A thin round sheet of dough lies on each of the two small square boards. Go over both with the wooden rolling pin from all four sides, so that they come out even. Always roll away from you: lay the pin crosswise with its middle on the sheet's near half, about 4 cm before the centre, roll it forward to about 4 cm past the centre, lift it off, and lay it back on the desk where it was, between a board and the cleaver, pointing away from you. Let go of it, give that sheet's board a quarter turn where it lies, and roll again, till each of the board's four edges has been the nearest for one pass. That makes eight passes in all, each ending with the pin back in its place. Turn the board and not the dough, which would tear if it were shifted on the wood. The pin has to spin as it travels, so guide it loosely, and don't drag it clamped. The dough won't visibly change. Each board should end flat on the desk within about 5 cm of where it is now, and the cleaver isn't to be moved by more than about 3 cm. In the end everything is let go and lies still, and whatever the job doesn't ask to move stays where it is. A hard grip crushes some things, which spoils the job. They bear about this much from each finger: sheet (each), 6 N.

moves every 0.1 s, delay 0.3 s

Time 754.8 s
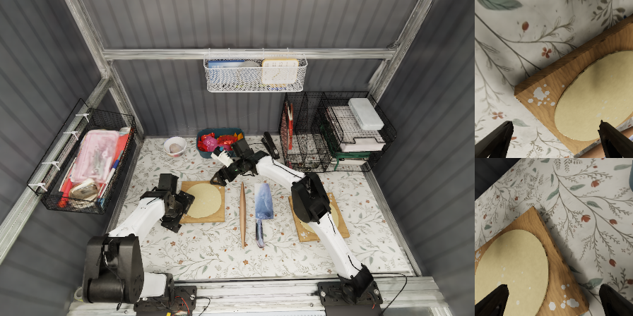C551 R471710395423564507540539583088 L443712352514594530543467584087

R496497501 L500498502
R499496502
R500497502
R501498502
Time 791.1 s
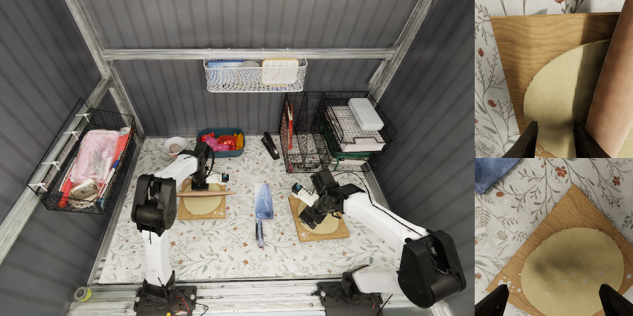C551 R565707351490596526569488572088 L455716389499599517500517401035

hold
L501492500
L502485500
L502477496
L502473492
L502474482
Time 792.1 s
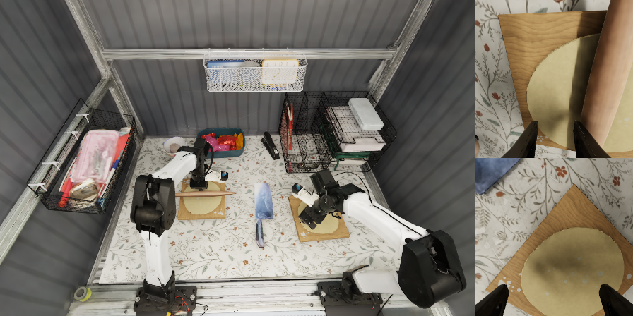C551 R565707351490596526569488572088 L455711388498599515500515401035

L504500467
L503502481
L503503493503498499500
L503505503504498499500
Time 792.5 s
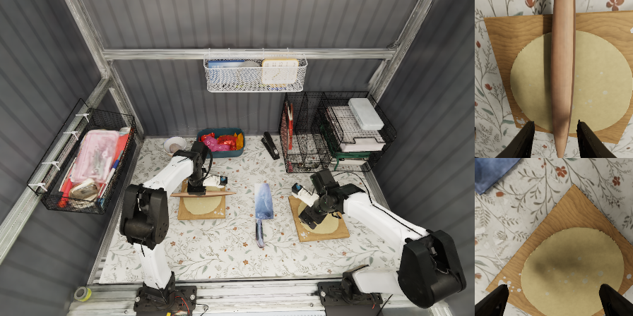C551 R565707351490596526569488572088 L455706378499599515499515401042

L503509506504499499500
L503512507503499499500
L502515506
L502517505
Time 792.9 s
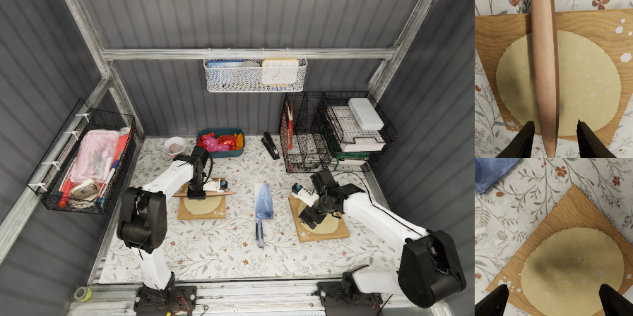C551 R565707351490596526569488572088 L455708376498599515499515401042

L502514501
L502513500
L501512500
L501514501
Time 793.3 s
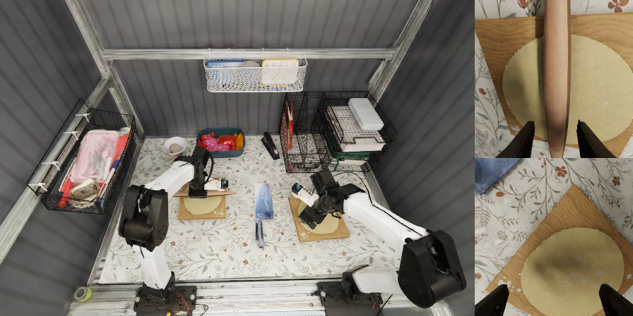C551 R565707351490596526569488572088 L455710379499598518500518402042

L500514499
L500512499
L500511500
L500510499
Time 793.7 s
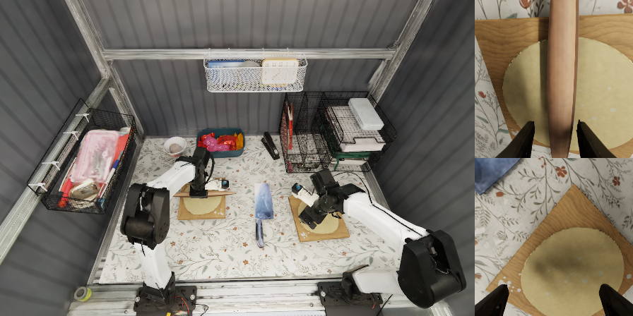C551 R565707351490596526569488572088 L456712380499598518500518402042

L500509498
L500507497
L500506497
L499506497
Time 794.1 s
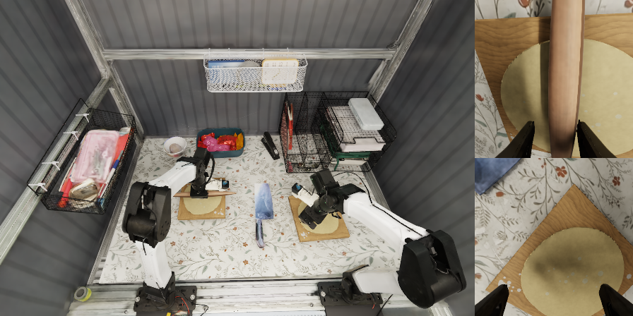C551 R565707351490596526569488572088 L456714380499598518500518402042

L499504497
L500502499
hold
hold
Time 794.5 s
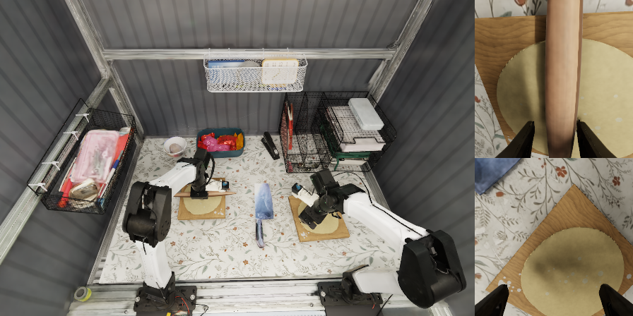C551 R565707351490596526569488572088 L456715380499598518500518402042

hold
L501501499499500499492
L501501499500500499492
L501501503501500499495
L501500506
L500499511503500500500
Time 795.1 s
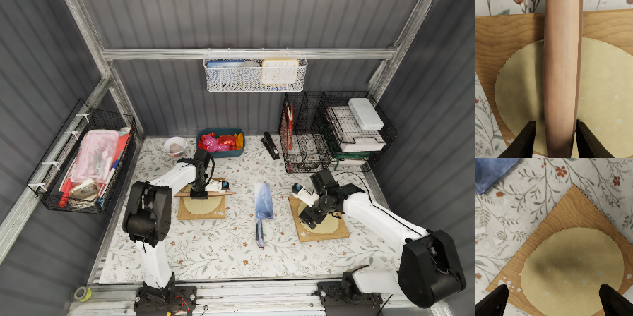C551 R565707351490596526569488572088 L455715380499598518500518402037

L500498515504500500500
L501495520506500500500
L500495524507500500500
L500495525508500499500
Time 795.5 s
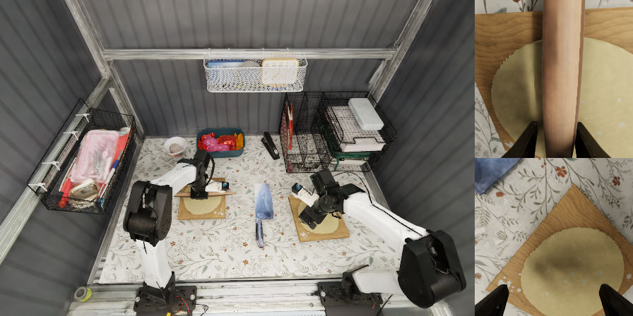C551 R565707351490596526569488572088 L455717380499599517500517401035

L500494528509500499500
L500494532511500499500
L500494534512500500500
L500493534512499500500
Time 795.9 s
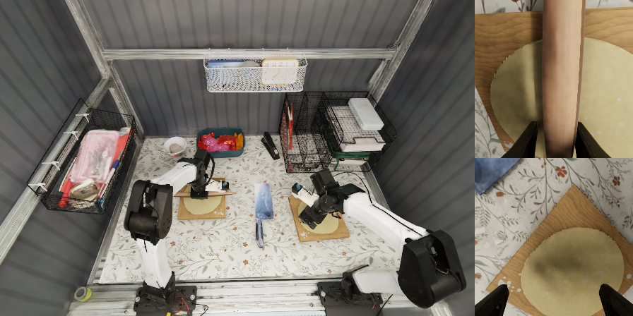C551 R565707351490596526569488572088 L455717380499599516500516401035

L501493536513499500500
L501493539513499500500
L501493538513499500500
L501493535513499500500
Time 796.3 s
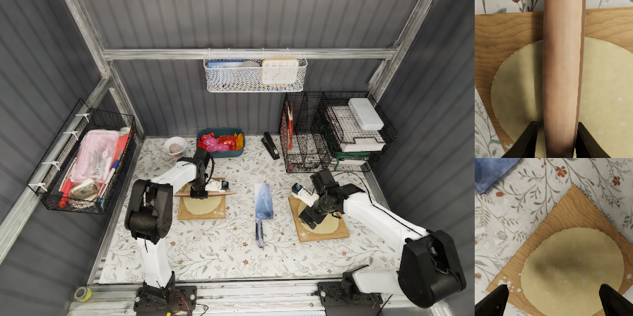C551 R565707351490596526569488572088 L455717381499599515500515401035

L500493530512500500500
L500493528511500500500
L500493528511500500500
L500494527511499500500
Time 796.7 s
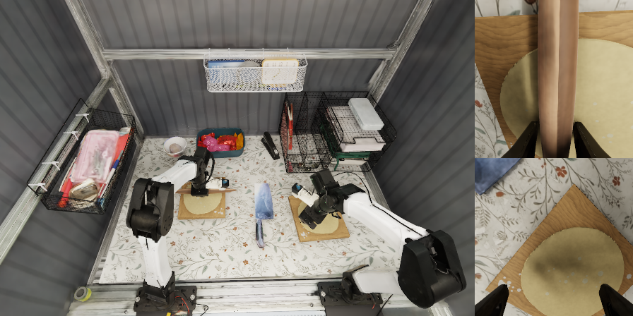C551 R565707351490596526569488572088 L456717383500599517500517401035

L500494523509499500500
L500495515506499500500
L500495508504500500500
L500496501
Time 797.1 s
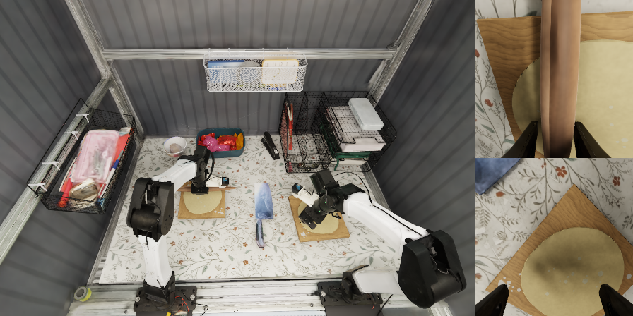C551 R565707351490596526569488572088 L456716387500598522500522402035

L500497497
L500498494
L500498494
L500498494
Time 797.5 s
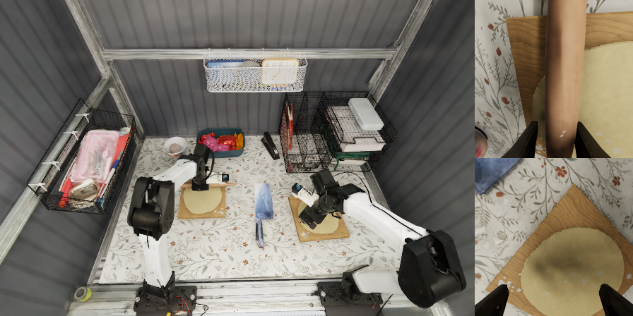C551 R565707351490596526569488572088 L456716392499596528501528404035

L500498494
L500498496
L500497497
L501497498
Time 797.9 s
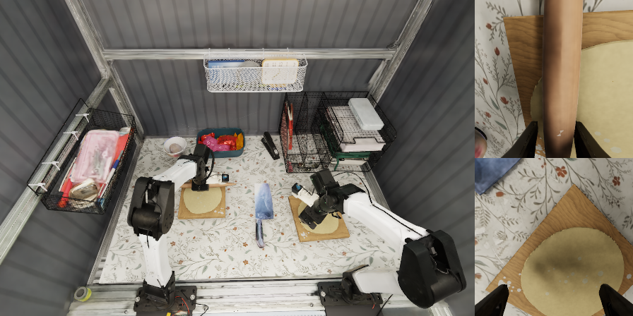C551 R565707351490596526569488572088 L455716391499596527501527404035

L501497499
L501497500
L501497500
L501498500
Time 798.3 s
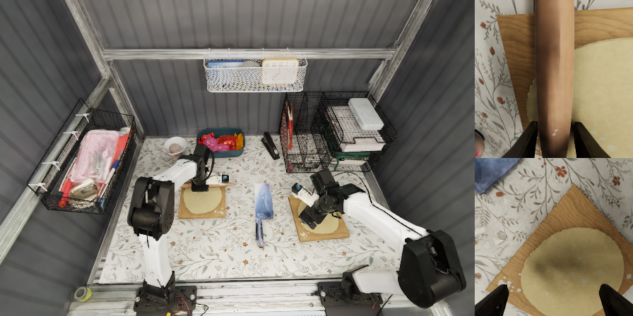C551 R565707351490596526569488572088 L455716391499597526500526403035

hold
hold
hold
hold
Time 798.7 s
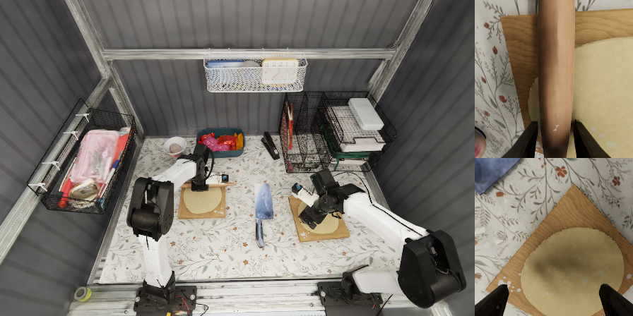C551 R565707351490596526569488572088 L455715391499596527500527404035

L501502500496500500500
L501503501491500500500
L501503503488500499500
L500510502485500499500
L498518494486500500500
L497520490488500501500
